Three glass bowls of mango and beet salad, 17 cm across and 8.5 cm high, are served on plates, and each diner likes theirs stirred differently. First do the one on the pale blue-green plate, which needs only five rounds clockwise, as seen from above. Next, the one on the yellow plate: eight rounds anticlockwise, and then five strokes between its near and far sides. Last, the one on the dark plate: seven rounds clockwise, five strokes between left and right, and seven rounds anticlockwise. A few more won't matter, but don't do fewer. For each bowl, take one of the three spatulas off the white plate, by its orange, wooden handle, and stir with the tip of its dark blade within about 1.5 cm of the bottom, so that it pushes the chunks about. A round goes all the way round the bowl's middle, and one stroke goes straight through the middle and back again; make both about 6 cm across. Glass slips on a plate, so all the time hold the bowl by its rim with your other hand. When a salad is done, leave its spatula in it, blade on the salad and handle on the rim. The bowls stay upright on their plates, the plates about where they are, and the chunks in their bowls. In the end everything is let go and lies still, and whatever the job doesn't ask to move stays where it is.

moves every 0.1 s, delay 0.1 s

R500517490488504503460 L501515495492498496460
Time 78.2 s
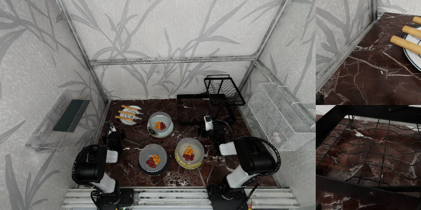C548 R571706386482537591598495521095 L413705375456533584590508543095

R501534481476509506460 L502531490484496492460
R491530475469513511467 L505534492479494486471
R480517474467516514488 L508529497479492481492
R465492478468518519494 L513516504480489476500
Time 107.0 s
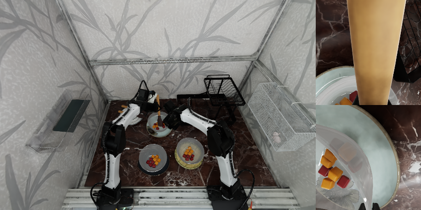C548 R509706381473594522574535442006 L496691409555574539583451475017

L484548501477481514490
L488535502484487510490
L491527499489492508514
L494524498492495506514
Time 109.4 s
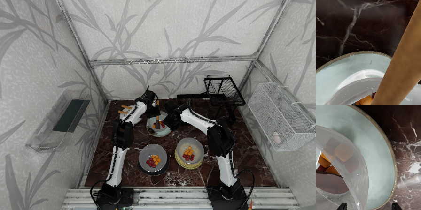C548 R509706381472594521574535442044 L493707408538589527592461500030

L501484505505500498500
L501485504504500498500
L500486503503500499500
L500489502
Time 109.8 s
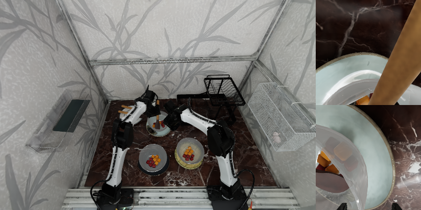C548 R509706381472594521574535442044 L493705410538587530592460499030

L500492501
L500495501
L499496500
L499498499
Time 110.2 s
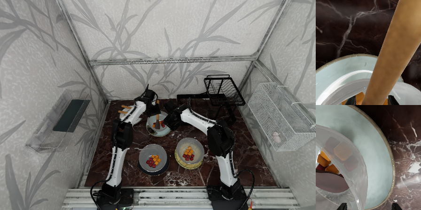C548 R509706381472594521574535442044 L493703410539587531591459499030

hold
hold
hold
hold
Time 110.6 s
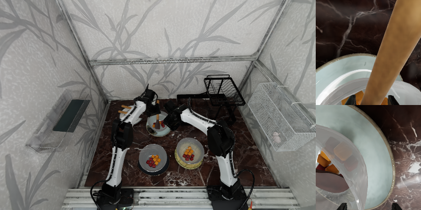C548 R509706381472594521574535442044 L493703410539587531592460499030

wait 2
R501496499 L499496499
R502492497501498500500 L498492498
R506482492502493501500 L492484496500496498500
R510471486503488502500 L487477494499493497500
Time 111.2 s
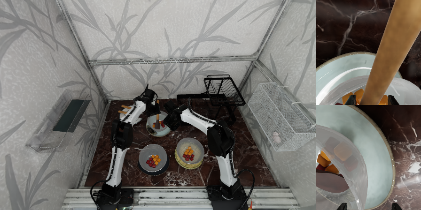C548 R509706381472594521574535443044 L492701409539587531591460499030

R522461478505478502500 L472474495496484495518
R535455472506471501500 L460479495492476494518
R550462467507462499500 L445496499486467492511
R557472464507456497500 L435510502481461491500
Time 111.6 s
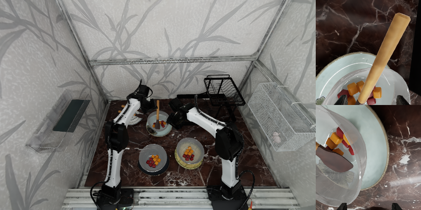C548 R517693377465591521583540462044 L482688410538584539587454515048

R560486460506451496500 L429525504478456490500
R558493459506448496500 L427533504476454489500
R555497458507447496500 L428538504477454488500
R553498457507447497500 L430543505478455488500
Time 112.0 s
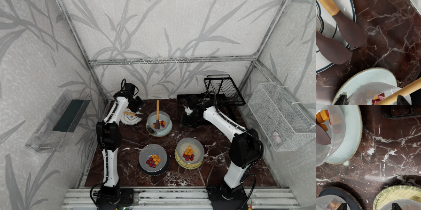C548 R535689370463592513592538496044 L460689414530586540570451553048

R550496459508450499500 L439545506480460489500
R548496461508452500500 L447547506482465490500
R541496466508459501500 L464542504485474492500
R534497470507465501500 L477536502488481494500
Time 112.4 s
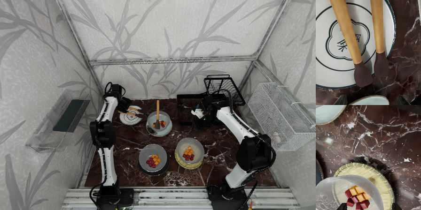C548 R554688362462592506585532542044 L437695417523589539535455582048

R522498475505473502500 L490530500491489496500
R514498479503480502500 L499528499492494497500
R505498482501487503500 L501528498492496498500
R500499484499491503500 L501528498493497499500
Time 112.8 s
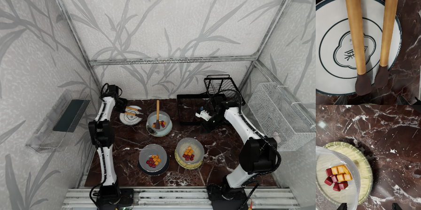C548 R562688360462593504575528560044 L434695417522589539527456585048

R498499485498495503500 L502528498493498499500
R497498486498497503500 L502529498493498499500
R497499486497498503500 L502526497493499499500
R497499486497498503500 L502518497495499500500
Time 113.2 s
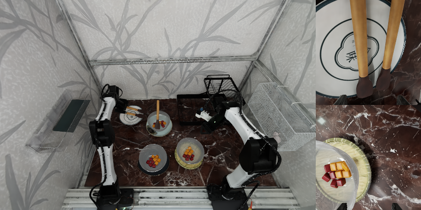C548 R562688359462593503573528562044 L434699417522590537526458587048

R498498488497499503500 L502508498
R499498493 L501500498
R499499496
hold
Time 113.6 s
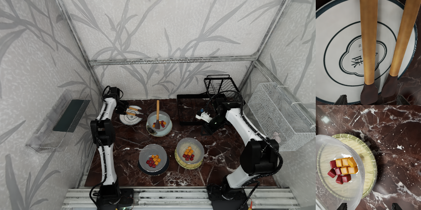C548 R561687356460592500572531562044 L434702417522591534525461589048

L501499498
hold
hold
L501497500
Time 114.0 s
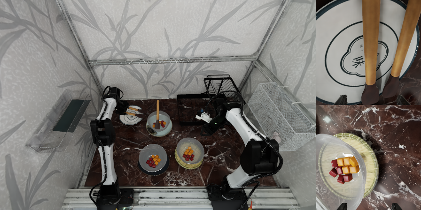C548 R561687356459591500572532562044 L434703417521592534525462589048

L500497500
L500497500
L500497501
L500497501
L501497501
L500497501
L500497501
L500497501
L500497501
L501497501
L500497501
R499505499498499499500 L500502504
R498510497496498499500 L499507506
R495521494491496498500 L498517511499500500500
R492531491487494498500 L498527515498500499500
R489541488482493497500 L499538517497500499500
R488545486480492497500 L500549512494500499500
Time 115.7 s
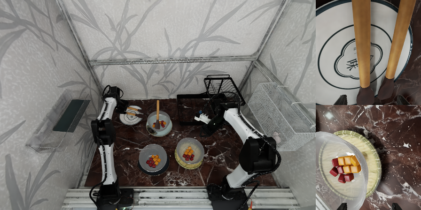C548 R559691354460591493570535562044 L433704420521591535525460588048

R490539487483493497500 L503548510494501499500
R491532488485493497500 L504540511496501499500
R495523490489495498500 L506532509497501499500
R496518492492496498500 L507528508
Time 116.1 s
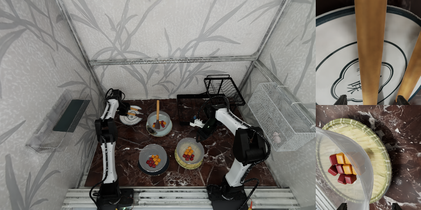C548 R556702351463590476567544559044 L434715423522593530525465590048

R499512493494497499488 L506525506498501499490
R499510494495497499488 L505524504498501500490
R500509495496497499467 L503521503498501500486
R500509496496497499473 L502518503498501500492
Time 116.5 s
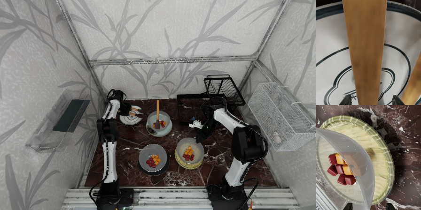C548 R555703350463589474567545559019 L435718424522593530526465590035

R500509496496497499487 L501517503498501500495
R500509496496497499500 L501517501
R500509496496498499500 L501518499497500499500
R501509496496498498500 L501518498497500499500
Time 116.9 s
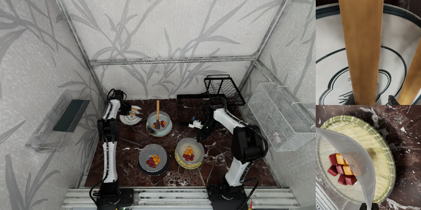C548 R555703350462589473566546559005 L435718425522593531526464590031

R501508497497498498507 L501516498497500499500
R502508497497498498500 L501512499
R502508497497498498500 L501506500
R502508497497498498500 L501503500
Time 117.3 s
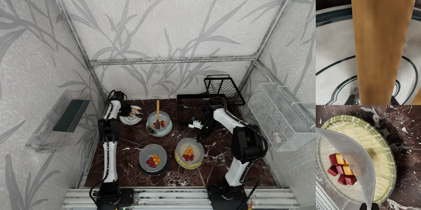C548 R555703350462589473566546559005 L435721424522593528526466591031

R502508497497498498500 L501503500
R502508497497499498500 L501503500500500500470
R502508497497499498500 L501503500500500500470
R502508497497499497500 L500502499499500500484
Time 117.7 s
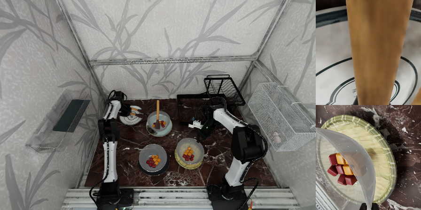C548 R555703350462589473566546559005 L435721425522593529526466590017

R502508497497499497500 L500502498499500500484
R502508497497499498500 L500502498499500500484
R502508497497499498500 L500502498
R502508497497499498500 L500502498
R502508497497499498500 L500502498
R502508497497499497500 L500502498
R502508497497499497500 L500502498
R502508497497499498500 L500501498
R502508497497499498500 L500501498
R502508497497499497500 L500501499
R502508497497499497500
R501506498497499498500 L500496498500501500490
R501503499497499498500 L500490497
R501503499497499497500 L504470501506505500490
R501503499497499498500 L507449506512508500490
R501503499497499498500 L517421505522514499490
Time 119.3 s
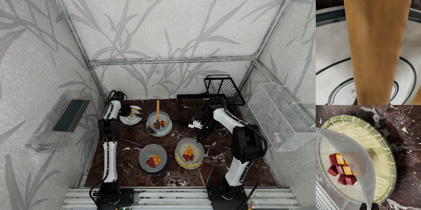C548 R555703350462589473566546559005 L435721425523593529527465590017

R501503499497499498500 L526393506532520498490
R501503499497499498500 L538371499542528495490
R501503499498499498500 L546359499550533493490
R501503499 L553372485552537493490
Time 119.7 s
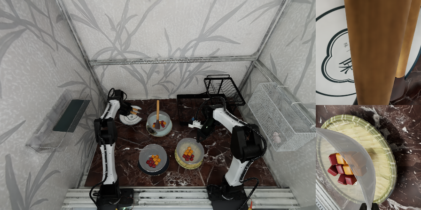C548 R555703350463588471566547559005 L444702418534585540542449575017

R501503499 L558390476551540493490
R501503499 L564409466550542493490
R502503499 L568416464551542493490
R501503499 L570419460553542493490
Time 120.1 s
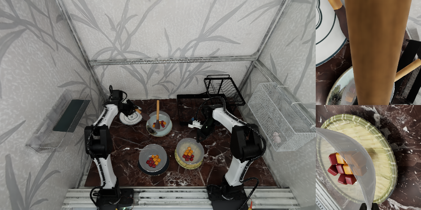C548 R555703350463588471566547559005 L461685404557567548556426536017

R501503499 L572417458555542492490
R502503499 L572418456556541491490
R502503499 L571420454557541490490
R502503499 L570425450557540489490
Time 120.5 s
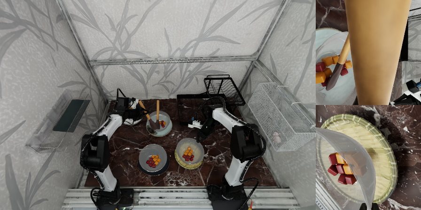C548 R555703350463588471566547559005 L480677391577548542555417493017

R502503500 L569428447557539488490
R502503499 L567431444557538487490
R502503500 L565432441558538485490
R502503499 L563434439558537483490
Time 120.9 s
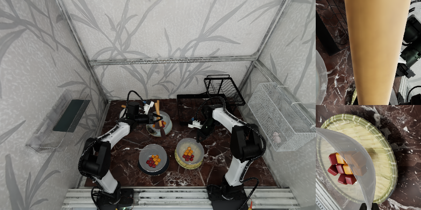C548 R555703350463588471566547559005 L502672374593528522536424446017

R502503499 L560438438558537481490
R502503500 L559447438557536479490
R502503500 L558460439555535478490
R502503499 L555479444549532479490
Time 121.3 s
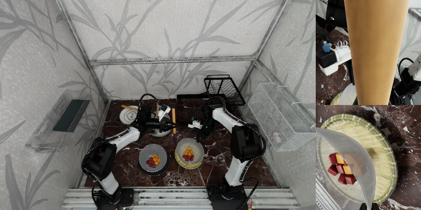C548 R555703350463588471566547559005 L523665355599511493499451413017

R502503500 L553488448546530479490
R502503500 L544496461538524480490
R502503500 L536503472532519482490
R502503500 L523506485524512486490
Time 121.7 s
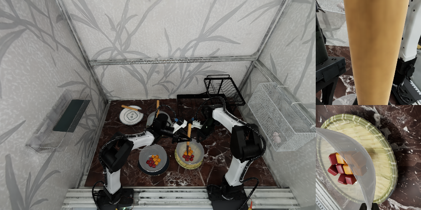C548 R555703350463588471566547559005 L542676337593507463465479409017

R502503499 L515505494519508489490
R502503500 L509493500516505489490
R502503500 L507485502515504489490
R502503500 L505476503514503489490
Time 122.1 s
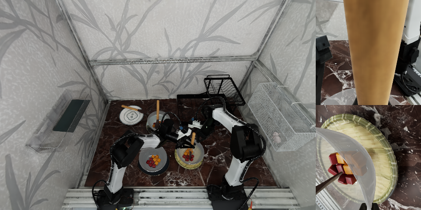C548 R555703350463588471566547559005 L545686335591509459460484410017

R502503500 L504476502512502490490
R502503500 L504475502510502491490
R502503500 L504475502510502491490
R502503500 L504475502510502491490
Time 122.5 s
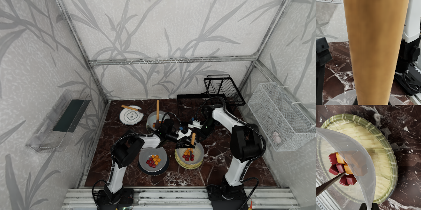C548 R555703350463588471566547559005 L545686335591509459460486409017

R502503500 L504475502509502491490
R502503500 L503477502508502492490
R502503500 L502482500506502494490
R502503500 L500489499504501497490
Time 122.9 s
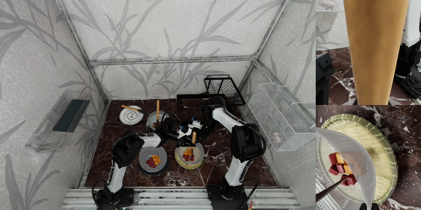C548 R555703350463588471566547559005 L547682336591506458458495409017

R502503500 L499494499
R502503500 L499495499
R502503500 L499495499
R502503500 L499496499
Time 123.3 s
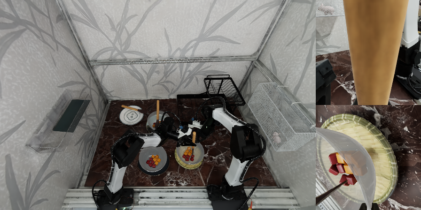C548 R555703350463588471566547559005 L547681336590505457458498410017

R502503500 L499496500
R502503500 L499496500
R502503500 L499496500
R502503500 L500498500
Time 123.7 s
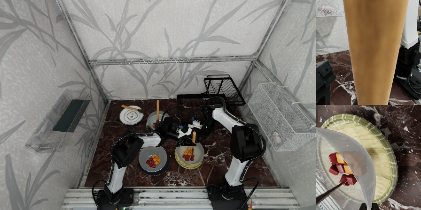C548 R555703350463588471566547559005 L547680336590505457458497410017

R502503500
R502503500
R502503500
R502503500 L515504498500503499490
R502503500 L530506495500505499490
